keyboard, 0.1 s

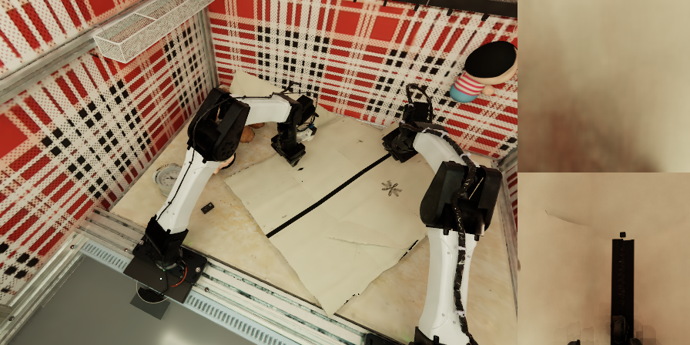R 471 669 607, 21 83 52, 55 34 -76, 29. L 101 682 576, 12 99 9, 59 0 -81, 58. Camera 700, 0 80 60, 100 0 0

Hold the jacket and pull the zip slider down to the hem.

R> f1 x29 L> x40
